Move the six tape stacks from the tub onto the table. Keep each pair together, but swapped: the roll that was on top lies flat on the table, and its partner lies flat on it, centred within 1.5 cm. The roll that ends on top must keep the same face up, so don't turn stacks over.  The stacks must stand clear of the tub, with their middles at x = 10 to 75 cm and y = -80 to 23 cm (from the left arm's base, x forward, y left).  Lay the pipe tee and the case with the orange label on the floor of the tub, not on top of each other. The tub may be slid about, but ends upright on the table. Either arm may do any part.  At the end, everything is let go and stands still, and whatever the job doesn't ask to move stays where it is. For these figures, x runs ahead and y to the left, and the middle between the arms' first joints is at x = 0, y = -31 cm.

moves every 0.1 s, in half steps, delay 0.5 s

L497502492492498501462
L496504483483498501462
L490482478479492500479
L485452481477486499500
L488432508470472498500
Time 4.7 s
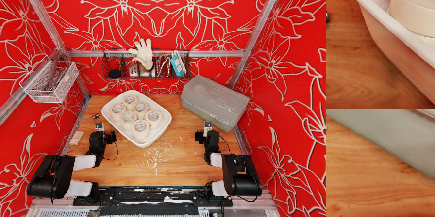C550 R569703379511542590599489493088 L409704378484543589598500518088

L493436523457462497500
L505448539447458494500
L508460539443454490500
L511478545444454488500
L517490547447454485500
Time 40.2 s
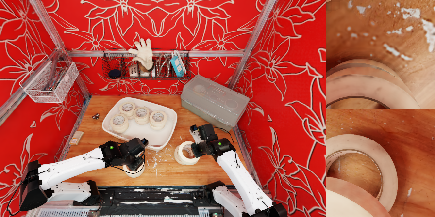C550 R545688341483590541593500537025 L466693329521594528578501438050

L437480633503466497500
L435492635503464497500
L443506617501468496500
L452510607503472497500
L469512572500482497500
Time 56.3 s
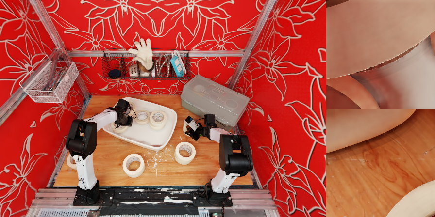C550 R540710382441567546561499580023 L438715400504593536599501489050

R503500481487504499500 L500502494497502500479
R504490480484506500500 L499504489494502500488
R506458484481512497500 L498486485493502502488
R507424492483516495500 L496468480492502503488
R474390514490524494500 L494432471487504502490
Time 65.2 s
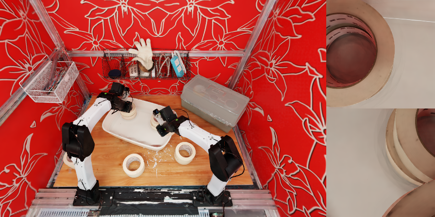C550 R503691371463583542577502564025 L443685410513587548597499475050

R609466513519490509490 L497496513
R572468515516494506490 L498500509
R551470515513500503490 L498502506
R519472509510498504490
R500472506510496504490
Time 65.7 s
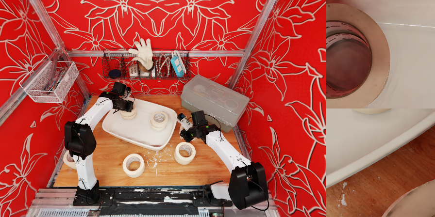C550 R533689366461581544577503563025 L444685411513587548597499475050

R493470505510494504490
R493470505510494504490
R493470505510496504490
R493470505509496502490
R495472506509498502490
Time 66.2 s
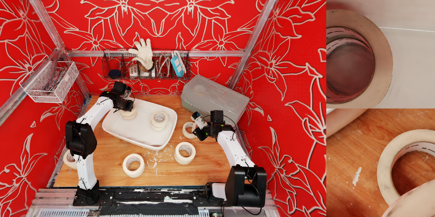C550 R549689369462579548580502560025 L444685413512586549597500475050

R496472505509498502490
R496474505508498499490
R499480504506498500490
R500490503
hold
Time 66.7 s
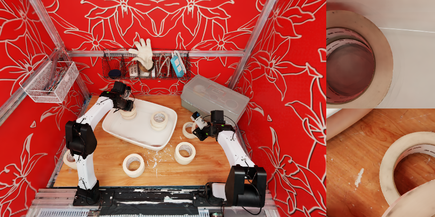C550 R548689368460578548579503561025 L444685413512586549597500475050

R500506497
R500506497
R501504498
R500504500
hold
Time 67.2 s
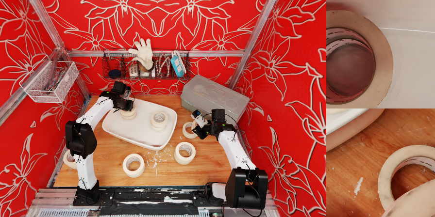C550 R548685370459575551578500562025 L444685413512586549597500475050

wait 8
R499504526506506500490 L502506510
R496504550511512499490 L506514521
R480522578514512499490 L513536546
R461538596514510499490 L519560567
R455556588510506501490 L522582572497502500500
R460562576509506502490 L520594568
R476554548510504501490 L511588542
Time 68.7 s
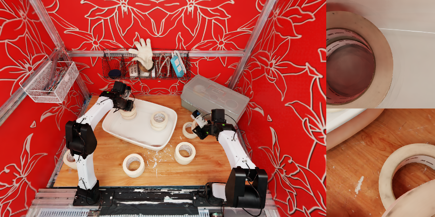C550 R548686370459576551579501562025 L444684413512586549597500475050

R486554525508502499490 L507576522
R495548506504502498490 L503552508
R498540499500502497490 L504542501
R500526497498502499490 L503530500
R501518496497502497490 L503524497
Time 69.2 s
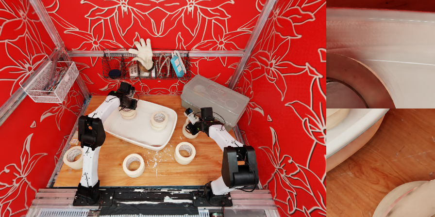C550 R540697383459575552579501561025 L447698426512587548597500475050

R501514496 L501522493
R501512496 L501524490
R501512496 L499526489494502500500
R501512496 L498524487494502500500
R501510496 L499520489494502500500
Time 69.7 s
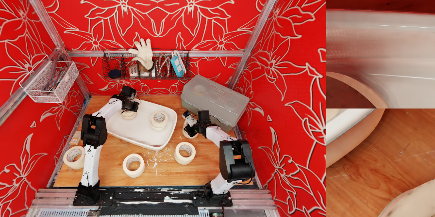C550 R539704384459575552579501562025 L448705429513586550597500475050

R501508496 L501512493
R500504497500502500526 L501502498500502500461
R500502500502500501526 L501502498500502500461
R500498497500500500518 L500504494496500502479
R501502490 L498508487493500502487
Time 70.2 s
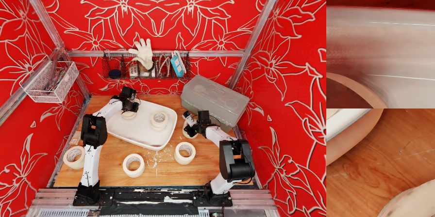C550 R539705384459576551579501561025 L448707428513586550597500475050

R503494481490502499500 L498484487494500500487
R505486476486504498500 L495460488494498500487
R507466471480508496500 L490436475496496502490
R507440474477512493500 L486414467499494502490
R475418483474516488500 L479390436508490499490
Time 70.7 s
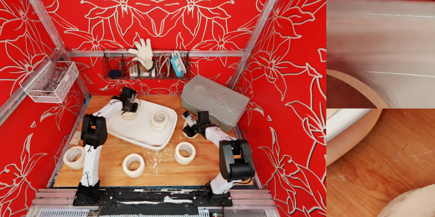C550 R539705385460575553579499561049 L447707428513586549597500475025

R447416485469518481500 L468368403517486496490
R409424482464516477500 L457364361517482499490
R398444480458518472500 L456366350518482500490
R391476482455518469500 L456386347517482502490
R390494483457518470500 L455414339511482502490
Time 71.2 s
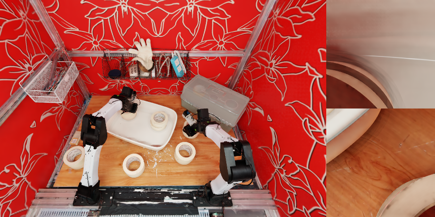C550 R538700383463579549581502558049 L447707424512589544597499475025

R401516488463514473500 L451440335509482502490
R416528493469512478500 L449456330506480502490
R444528497479506484500 L448474335507480504490
R462522501487502491500 L450488339509480502490
R490512496491500492500 L457510367511484502490
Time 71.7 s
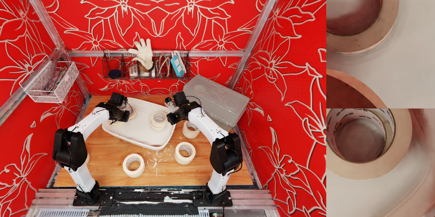C550 R508681388473588539582500557049 L438689389508589545599499483025

R504504495494502495500 L466526393513486501490
R511504491492502493500 L477530432510492501490
R514506491492502493500 L486526456506498502490
R512504492495502493500 L489506485509498502490
R512506492495502493500 L493492499509498502490
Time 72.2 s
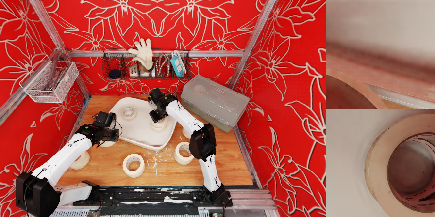C550 R491684390478592532582500557049 L431687358505588547600499490025

R509506492494502495500 L495482509511496502490
R507504495 L496478510511496502490
R503504497 L495478512511496502490
R504504498 L494478510511496502490
L494478510510496501490
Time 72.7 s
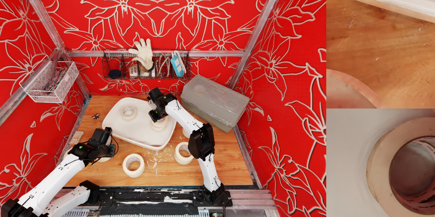C550 R491684390478593531582500557049 L428696343505588546600499491025

L498482509508498499490
L499486507
L500490506
L502492504
L502492504
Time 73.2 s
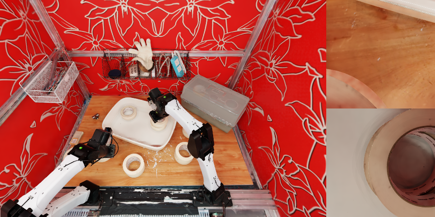C550 R492685389480594529583500557049 L428695343504588548600500491025

L502492504
L502494504
hold
hold
hold
